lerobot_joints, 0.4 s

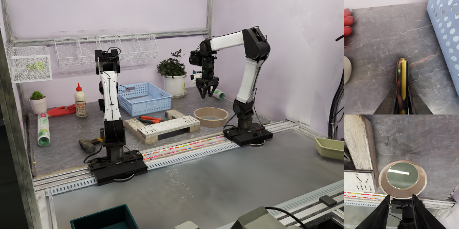R joints 19 80 64 -74 1 8, 215 -231 138, 0 0 -100, 17 -99 0, 45. L joints -14 126 78 -1 -7 -7, 528 195 14, 65 -5 -76, -7 -100 0, 19. Camera -931 530 587, 83 -41 -38, -44 -90 0
{"right_j1.pos": 18.7, "right_j2.pos": 80.0, "right_j3.pos": 64.0, "right_j4.pos": -74.0, "right_j5.pos": 0.6, "right_j6.pos": 8.4, "right_grip.pos": 48, "left_j1.pos": -13.8, "left_j2.pos": 126.0, "left_j3.pos": 78.1, "left_j4.pos": -1.1, "left_j5.pos": -6.9, "left_j6.pos": -7.3, "left_grip.pos": 21}

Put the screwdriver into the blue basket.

{"right_j1.pos": 18.7, "right_j2.pos": 80.0, "right_j3.pos": 64.0, "right_j4.pos": -74.0, "right_j5.pos": 0.6, "right_j6.pos": 8.4, "right_grip.pos": 48, "left_j1.pos": -13.8, "left_j2.pos": 119.6, "left_j3.pos": 84.1, "left_j4.pos": -16.2, "left_j5.pos": -6.9, "left_j6.pos": -7.7, "left_grip.pos": 0}
